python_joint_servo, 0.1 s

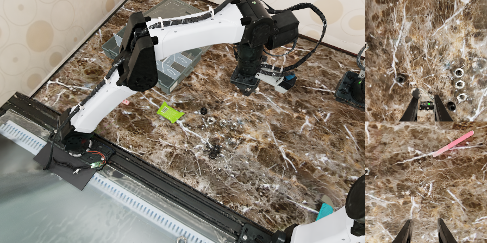R joints 2 99 84 -50 1 0, 416 -303 147, 41 0 -91, 1 -100 0, 31. L joints -43 138 139 -80 6 44, 351 -63 108, 4 -20 -98, -100 -2 -4, 19. Camera -93 -93 696, 40 22 -89, 48 -88 0
right.servo_j([0.030, 1.736, 1.464, -0.869, 0.013, -0.005])
right.gripper.move(0.031)
left.servo_j([-0.754, 2.413, 2.422, -1.392, 0.103, 0.766])
left.gripper.move(0.019)

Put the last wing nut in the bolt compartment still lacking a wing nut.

left.servo_j([-0.631, 2.334, 2.386, -1.530, 0.075, 0.929])
left.gripper.move(0.007)
